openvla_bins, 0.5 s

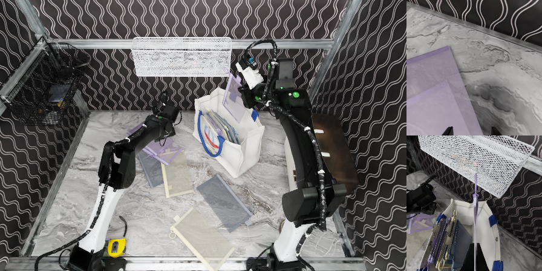R 130 -157 775, -46 -28 85, 80 -55 25, 2. L -202 -10 1106, -25 10 96, 90 -33 27, 46. Camera 885, 0 -63 -78

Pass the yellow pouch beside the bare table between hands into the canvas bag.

119 152 175 109 139 122 0 128 135 138 129 128 128 102
